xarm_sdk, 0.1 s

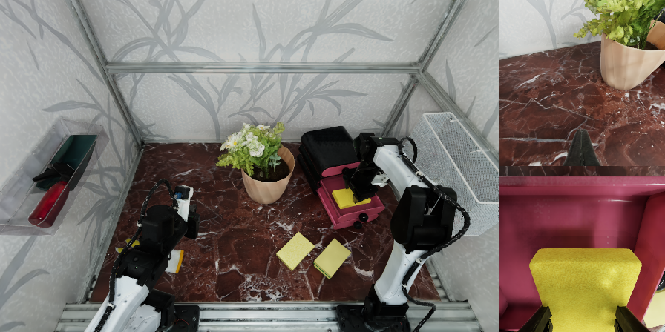R 362 -309 128, -1 1 -100, -97 -24 0, 54. L 264 224 208, 86 -27 -43, -30 -95 1, 0. Camera -131 57 882, 64 0 -77, 0 -100 0
right.set_servo_cartesian([362.4, -308.8, 128.3, 179.8, 0.5, -76.2])
right.set_gripper_position(479)
left.set_servo_cartesian([263.6, 224.0, 207.7, 179.1, -64.3, -16.8])
left.set_gripper_position(0)

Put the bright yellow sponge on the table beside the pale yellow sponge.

right.set_servo_cartesian([312.3, -321.2, 168.1, 180.0, 0.4, -71.2])
right.set_gripper_position(451)
left.set_servo_cartesian([263.6, 224.0, 207.7, 179.1, -64.3, -16.7])
